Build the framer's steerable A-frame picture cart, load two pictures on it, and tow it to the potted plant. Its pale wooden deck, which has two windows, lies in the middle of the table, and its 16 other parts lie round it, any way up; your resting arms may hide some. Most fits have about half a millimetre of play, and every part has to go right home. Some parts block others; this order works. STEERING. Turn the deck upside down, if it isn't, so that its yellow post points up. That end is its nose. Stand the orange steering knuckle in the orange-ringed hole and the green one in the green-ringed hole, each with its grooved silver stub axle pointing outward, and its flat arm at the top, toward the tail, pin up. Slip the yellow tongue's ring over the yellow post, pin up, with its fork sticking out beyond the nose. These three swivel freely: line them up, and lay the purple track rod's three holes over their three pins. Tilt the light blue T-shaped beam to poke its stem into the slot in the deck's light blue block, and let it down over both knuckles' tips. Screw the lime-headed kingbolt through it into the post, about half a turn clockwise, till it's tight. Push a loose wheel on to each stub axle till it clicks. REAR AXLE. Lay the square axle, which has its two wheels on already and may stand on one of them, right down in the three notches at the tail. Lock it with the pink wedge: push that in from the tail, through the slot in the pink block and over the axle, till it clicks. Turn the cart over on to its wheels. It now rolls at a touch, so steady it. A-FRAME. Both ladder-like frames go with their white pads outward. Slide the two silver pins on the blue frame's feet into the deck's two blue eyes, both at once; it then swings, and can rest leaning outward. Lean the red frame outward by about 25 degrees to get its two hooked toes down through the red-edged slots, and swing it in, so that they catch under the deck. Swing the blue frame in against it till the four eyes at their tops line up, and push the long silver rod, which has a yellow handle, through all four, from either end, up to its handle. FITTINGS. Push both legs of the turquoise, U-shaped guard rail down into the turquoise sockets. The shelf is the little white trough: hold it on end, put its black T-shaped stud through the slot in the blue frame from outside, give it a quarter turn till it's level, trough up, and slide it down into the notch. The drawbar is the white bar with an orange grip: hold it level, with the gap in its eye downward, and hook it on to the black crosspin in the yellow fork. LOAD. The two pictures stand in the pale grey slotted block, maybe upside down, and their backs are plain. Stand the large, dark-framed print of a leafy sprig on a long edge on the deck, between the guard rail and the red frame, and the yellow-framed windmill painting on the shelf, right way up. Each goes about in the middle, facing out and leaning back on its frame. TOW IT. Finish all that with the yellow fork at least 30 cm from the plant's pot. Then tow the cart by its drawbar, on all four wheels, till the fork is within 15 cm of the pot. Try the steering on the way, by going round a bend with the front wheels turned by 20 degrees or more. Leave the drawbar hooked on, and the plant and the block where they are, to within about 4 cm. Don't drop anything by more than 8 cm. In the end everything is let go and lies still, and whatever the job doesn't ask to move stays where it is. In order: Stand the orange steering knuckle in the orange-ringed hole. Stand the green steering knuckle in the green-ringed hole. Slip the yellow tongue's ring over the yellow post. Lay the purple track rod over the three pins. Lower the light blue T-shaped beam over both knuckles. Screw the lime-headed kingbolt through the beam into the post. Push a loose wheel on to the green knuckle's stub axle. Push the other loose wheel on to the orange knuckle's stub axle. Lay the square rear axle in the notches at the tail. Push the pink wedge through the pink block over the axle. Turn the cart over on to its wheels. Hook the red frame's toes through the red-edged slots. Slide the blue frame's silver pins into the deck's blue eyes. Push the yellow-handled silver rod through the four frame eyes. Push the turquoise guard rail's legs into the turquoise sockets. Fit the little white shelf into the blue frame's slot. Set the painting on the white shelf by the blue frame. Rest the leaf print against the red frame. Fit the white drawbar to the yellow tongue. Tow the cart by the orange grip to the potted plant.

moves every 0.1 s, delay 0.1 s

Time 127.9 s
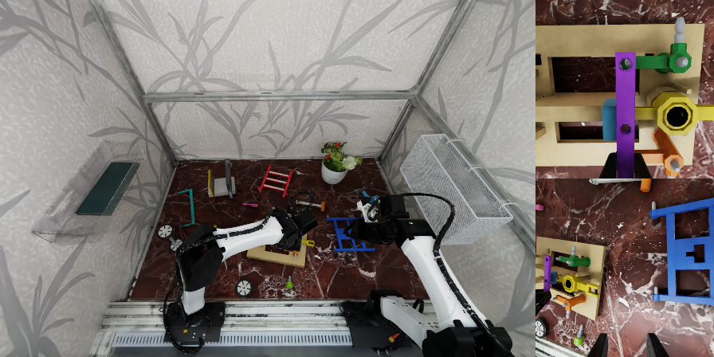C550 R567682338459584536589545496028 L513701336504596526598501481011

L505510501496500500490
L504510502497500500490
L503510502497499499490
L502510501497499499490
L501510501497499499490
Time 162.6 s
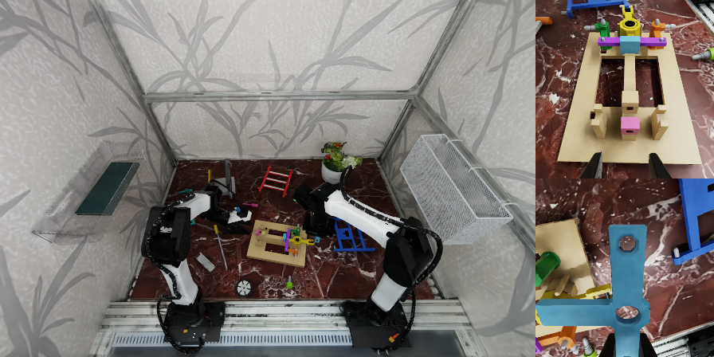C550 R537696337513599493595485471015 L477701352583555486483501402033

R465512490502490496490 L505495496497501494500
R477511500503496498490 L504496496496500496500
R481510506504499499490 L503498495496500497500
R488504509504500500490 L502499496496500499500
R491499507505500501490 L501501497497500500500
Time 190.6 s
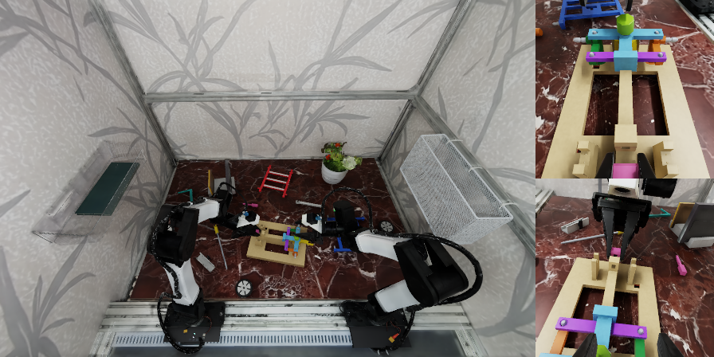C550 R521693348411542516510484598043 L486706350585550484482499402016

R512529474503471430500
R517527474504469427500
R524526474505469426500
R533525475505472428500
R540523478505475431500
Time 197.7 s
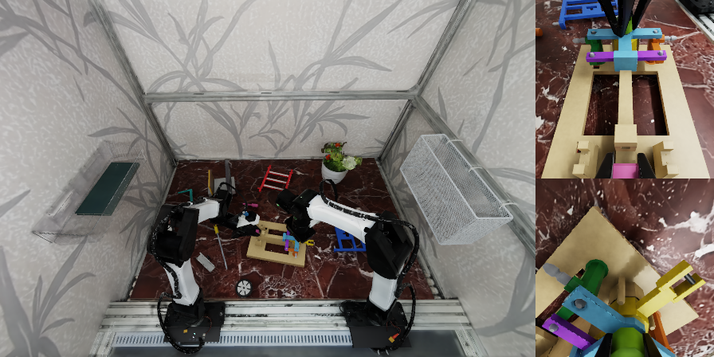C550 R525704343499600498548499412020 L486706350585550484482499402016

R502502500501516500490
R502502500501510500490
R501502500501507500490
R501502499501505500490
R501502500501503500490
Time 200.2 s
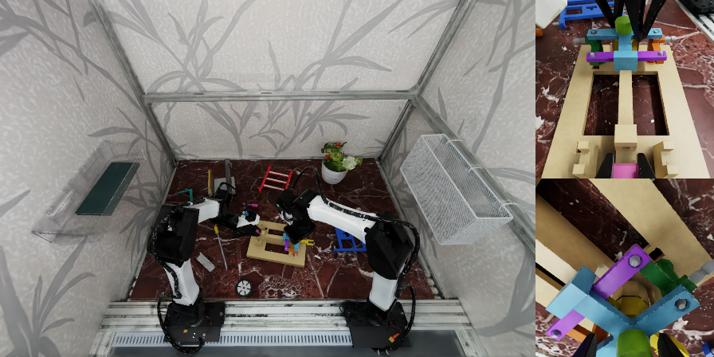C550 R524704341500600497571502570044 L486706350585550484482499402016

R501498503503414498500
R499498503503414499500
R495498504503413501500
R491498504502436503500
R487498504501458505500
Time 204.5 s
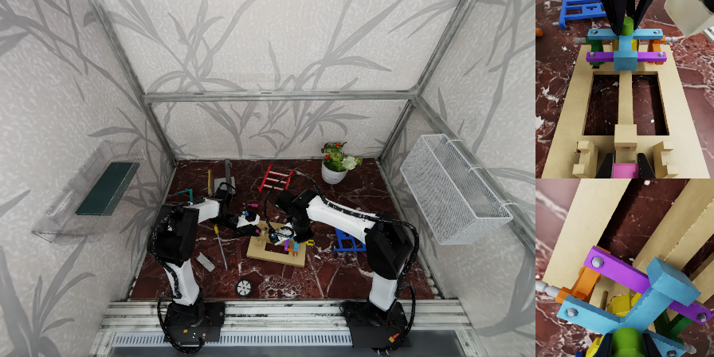C550 R525703341502600501470499595020 L486706350585550484482499402016

R500501500500524500490
R500501500500526500490
R500501500500527500490
R500501500499527501490
R500501500499527501490
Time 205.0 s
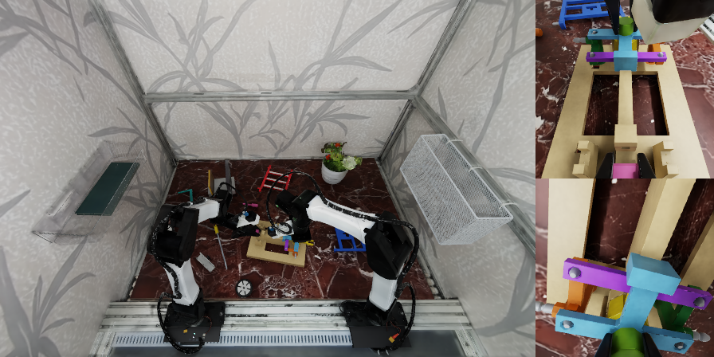C550 R525704341503600501496499600020 L486706350585550484482499402016

R499501500499527500490
R499502499499527500490
R499502499499528501490
R500502500500528501490
R499502499500528501490
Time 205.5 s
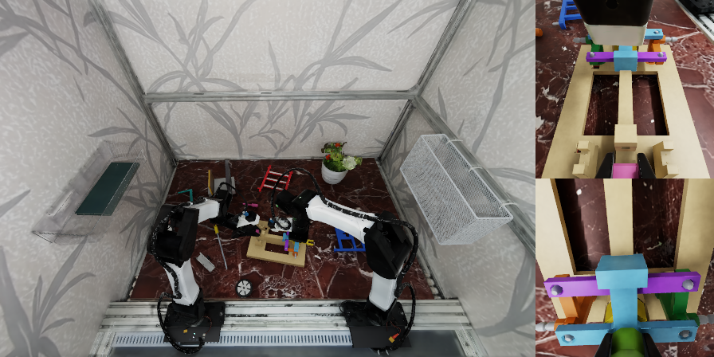C550 R524704342503600500530499595020 L486706350585550484482499402016

R499502499499528501490
R499502499499530501490
R500500500500500500490
R500500500500500500490
hold
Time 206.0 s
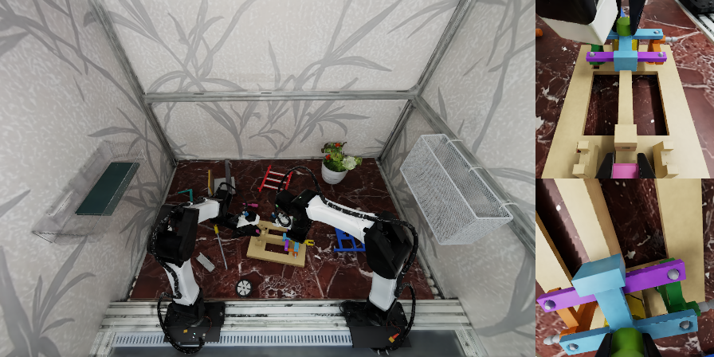C550 R524704342503600499546499589020 L486706350585550484482499402016

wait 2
R500500500500502500490
R500501500500505500490
R500501500500507500490
R500501500500509500490
R500501500500509500490
R500501500500508500490
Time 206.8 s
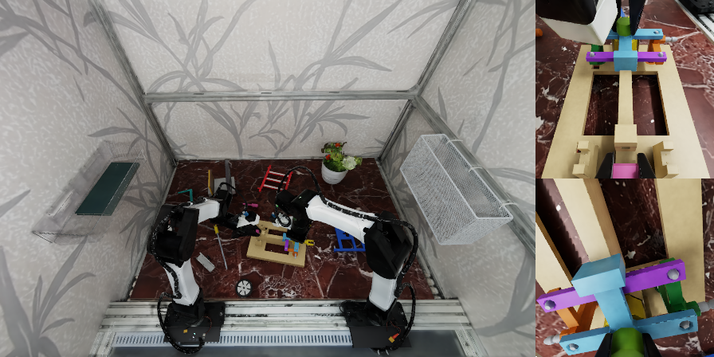C550 R524704342503600499547499588020 L486706350585549484482499402016

R500501500500507500490
R500501500500507500490
R500501500500503500526
R500500501500499500526
R500500500500497500518
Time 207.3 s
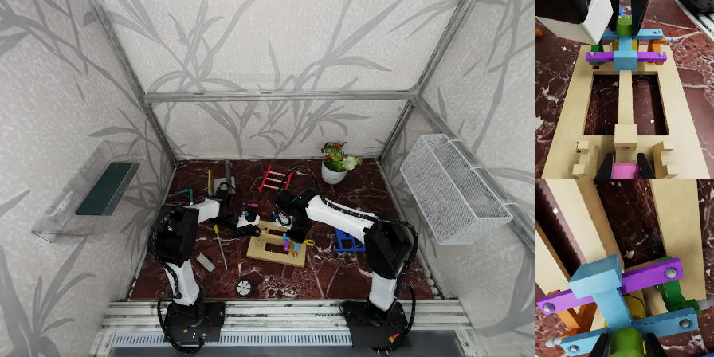C550 R524704342503600499551499586043 L486706350585549484482499402016

R500500500500495500500
R500499500501495500500
R500499501501495500500
R500499501501495500500
R501499501501496500500
R500499501501496500491
R500499501501497500491
R500499501501497500482
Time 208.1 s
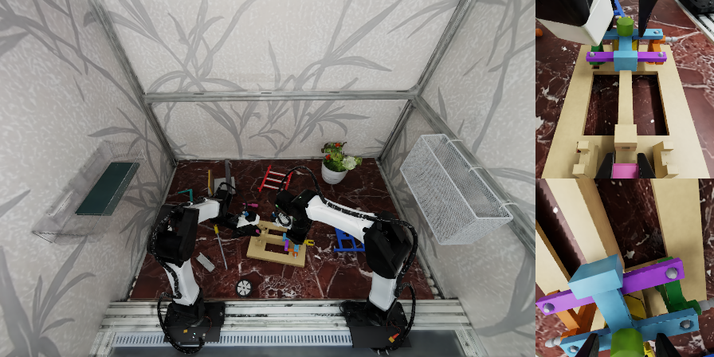C550 R524704342503600499550499587038 L486706350585549484482499402016

R501500501500499500482
R501500501500499500482
R500499501500500500486
R500500500500500500486
R500499500500500500491
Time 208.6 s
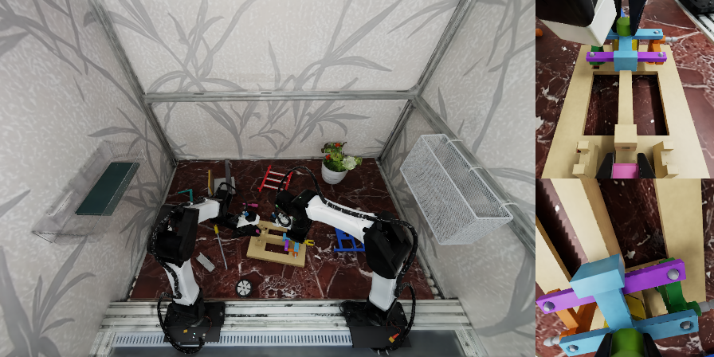C550 R524704342503600499548499588020 L486706350585549484482499402016

R500500500500500500491
R500499500500500500491
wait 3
R500500500500507500490
R500501500500513500490
R500501500500520500490
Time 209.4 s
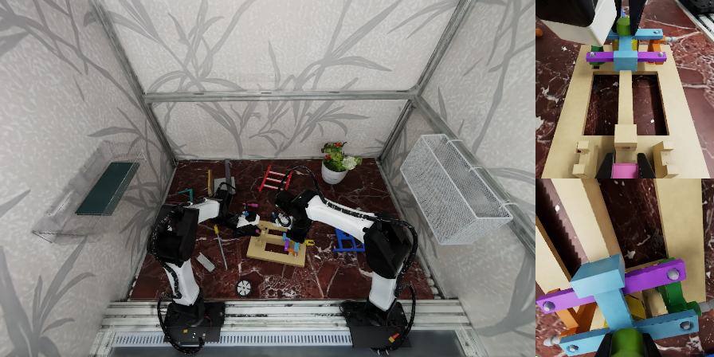C550 R524704342503600499548499588020 L486706350585549484482499402016

R500500500500500500490
R500500500500500500490
hold
hold
R500501500500503500490
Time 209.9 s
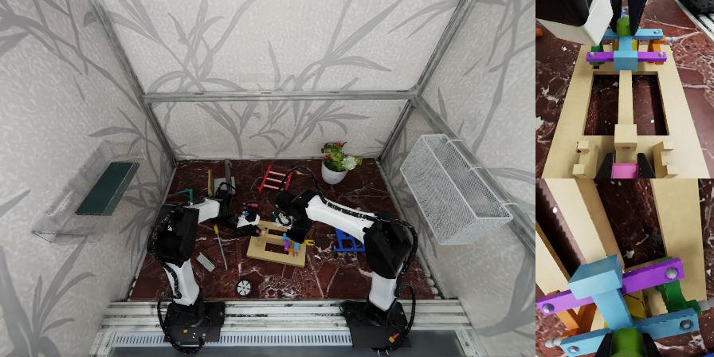C550 R524704342503600499550499586020 L486706350585549484482499402016

R500501500500506500490
R500501500500508500490
R500501500500510500490
R500501500500510500490
R500501500500509500490
R500501500500509500490
R500501500500509500490
R500501500500505500490
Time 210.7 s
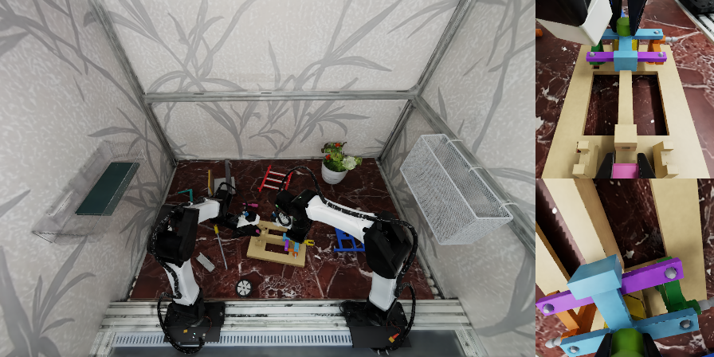C550 R524704342503600499551499586020 L486706350585549484482499402016

R500500501500501500490
R501500501500500500520
R500500501500500500520
R500500501500500500515
hold
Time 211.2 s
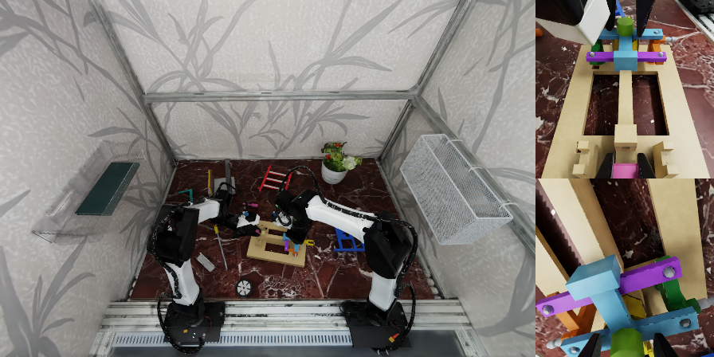C550 R524704342503600499553499585038 L486706350585549484482499402016

hold
hold
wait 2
R500491501
R500482501
R500472500
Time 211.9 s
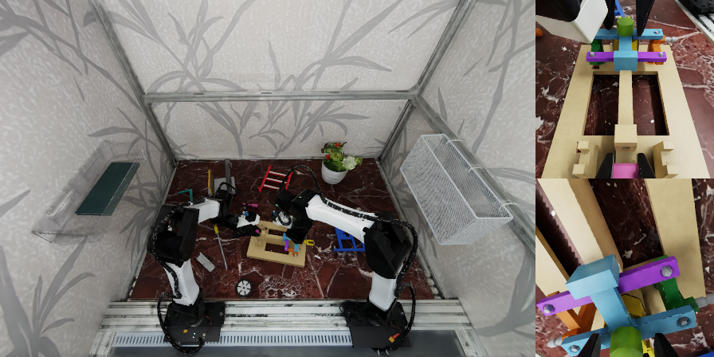C550 R524702342502600500553499585038 L486706350585549484482499402016

R502467498
R496468485500494508500
R489470474501489518500
R477477460502483529500
R463481457504479537500
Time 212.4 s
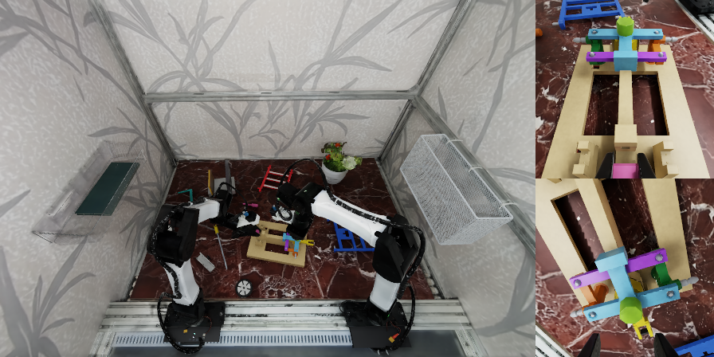C550 R523691338491600501548504588038 L486706350585549484482499402016

R452488459505477538508
R446494465505477537508
R448496471505479534517
R451495475506481532513
R452494476506481532517
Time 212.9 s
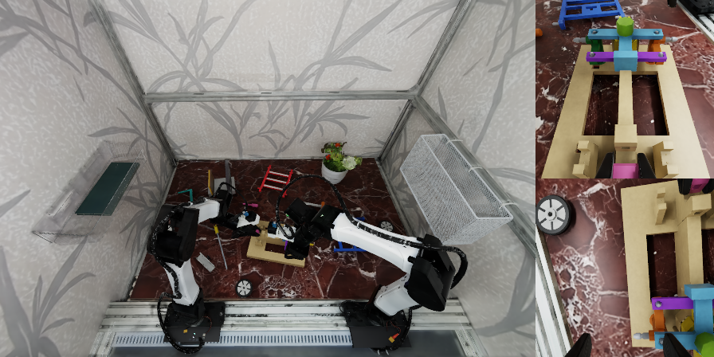C550 R512692324459591497525514596055 L486706350585549484482499402016

R452493475507480532511
R452495474507479534514
R452496473507477535508
R453498473507476536512
R453498474508476536509
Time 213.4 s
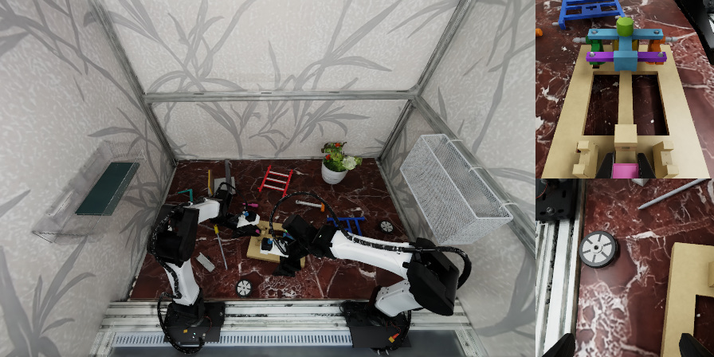C550 R499697315435575489500514599077 L486706350585549484482499402016

R456509474507478531514
R460516473507482527510
R468524478506487521505
R475530482505492517500
R483515490504495514500
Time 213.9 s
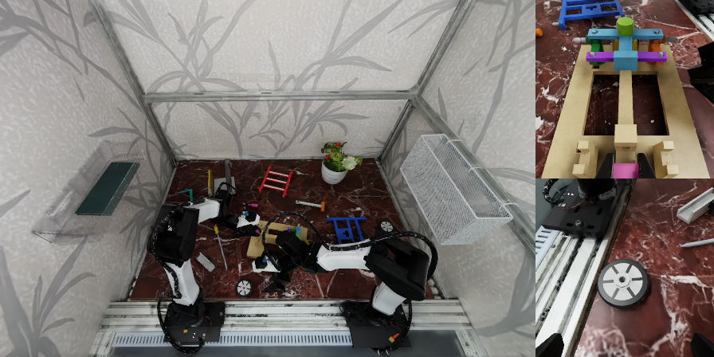C550 R487712306423559477477507597092 L486706350585549484482499402016

R487500494504497512500
R489485497503497511500
R492485496502498509500
R495490494501497507500
R496491493500497506500
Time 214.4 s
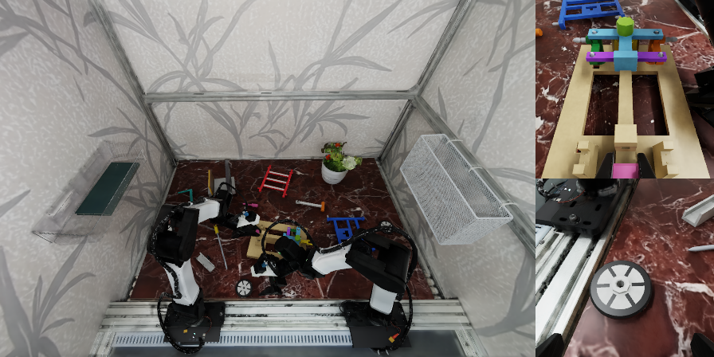C550 R485714306419555478475503597092 L486706350585550484482499402016

R498493493500498504500
R500496494
R500498497
R500497500
R500497501
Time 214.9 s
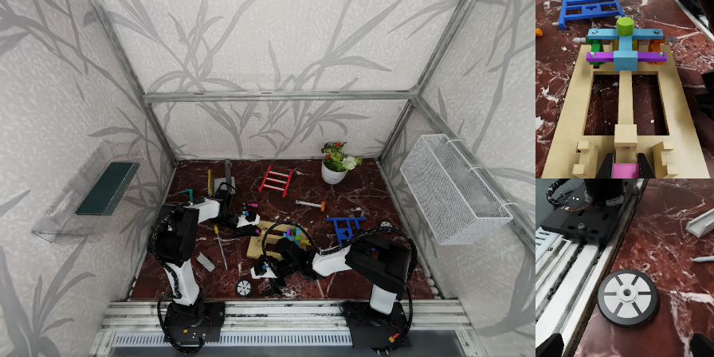C550 R484713304418552476473502596092 L486706350585550484482499402016

R500498501
R500498501
hold
hold
hold
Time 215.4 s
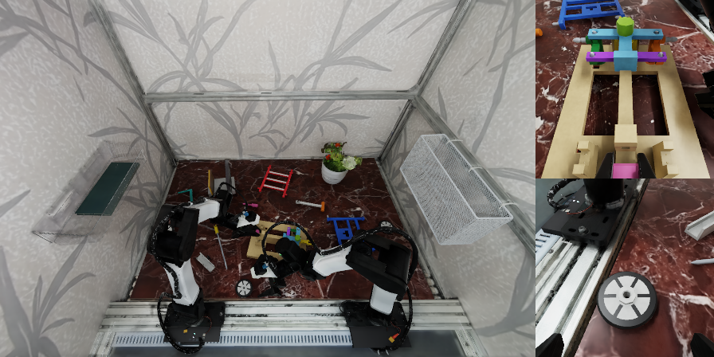C550 R484712304417551476473501596092 L486706350585550484482499402016

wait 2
R493507498
R486513496
R485513497
R482516499500502500500
R482512502501503501500
R481511503502503501500
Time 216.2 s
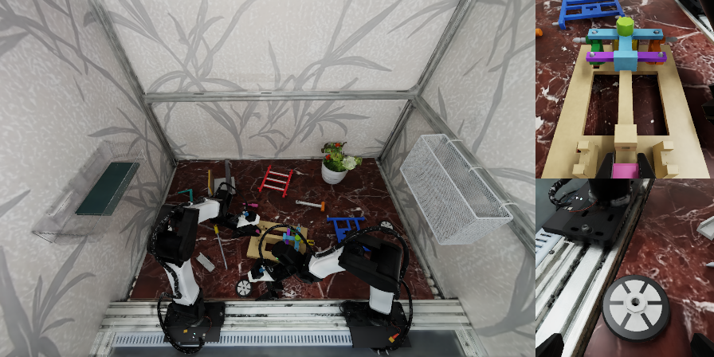C550 R480716301418551475472503596092 L486706350585550484482499402016

R483510503502503501500
R486508504502503501500
R487508504501503501500
R487509503
R487509503
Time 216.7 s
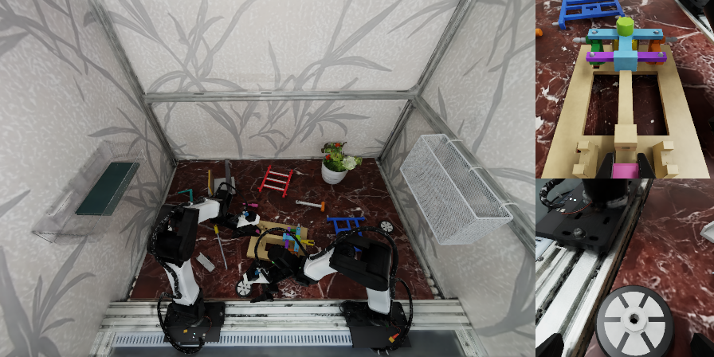C550 R477717301417551476473502596092 L486706350585550484482499402016

R488509503502502500491
R489508503502502499491
R491507503502502499490
R493507504501502499495
R496509504
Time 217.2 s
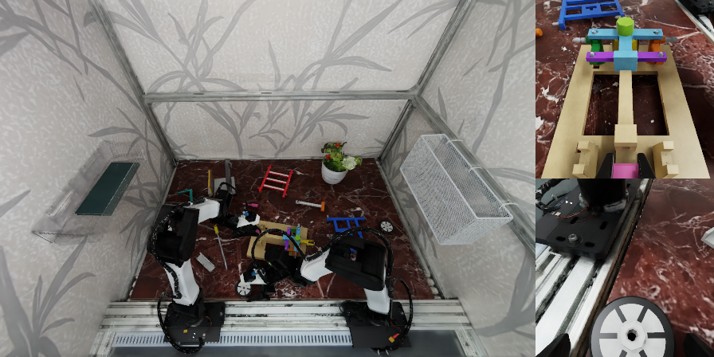C550 R474718300417550476473501596080 L486706350585550484482499402016

R496509504
R496509504
R496509504
R497507503
R498503502
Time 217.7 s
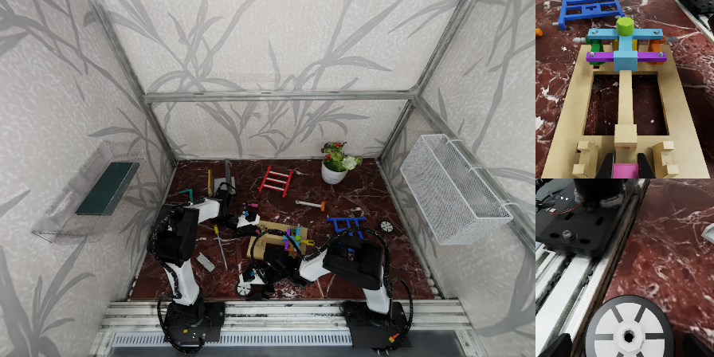C550 R474720301417551477474502597080 L486706350585550484482499402016

hold
hold
hold
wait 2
R500500499500500500492
R500500499500500500492
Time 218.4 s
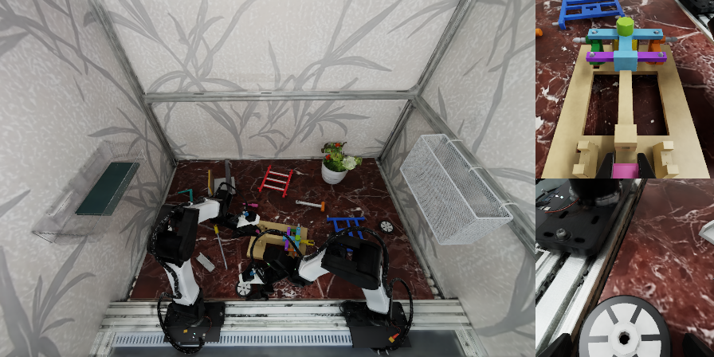C550 R473720301417551478475501597077 L486706350585550484482499402016

R500500499500500500484
R500500501500500500484
R501501502500500500484
R501500502500500500484
R501501501500500500492
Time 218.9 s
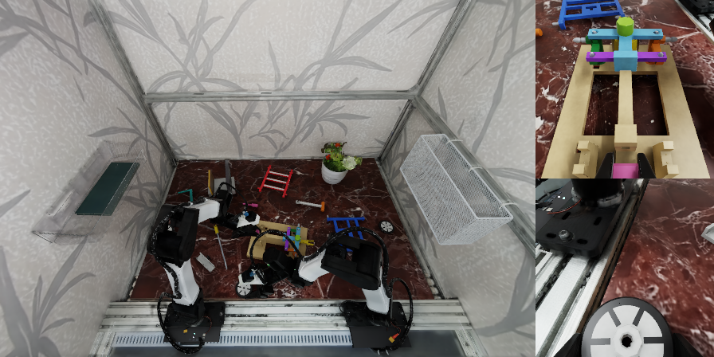C550 R473720301417551478475501597063 L486706350585550484482499402016

R501501500500500500492
R501501500500500500492
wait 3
R502485501
R502469502
R511447508496503495490 L500500500500500500516
R516427516493507492490 L500500500500500500516
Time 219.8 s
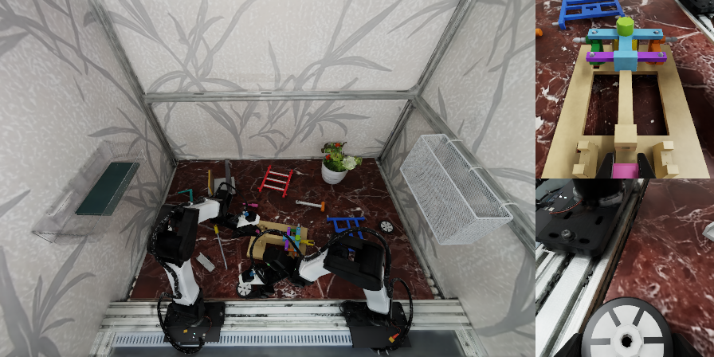C550 R474718301418553477475503597063 L486706350585550484482499402018

R525422530487511487490 L500500500500500500511
R534432537481514481490
R546454539473517474490 L492495501
R555469536468518470490 L483490502
R562476534463519470490 L478483504
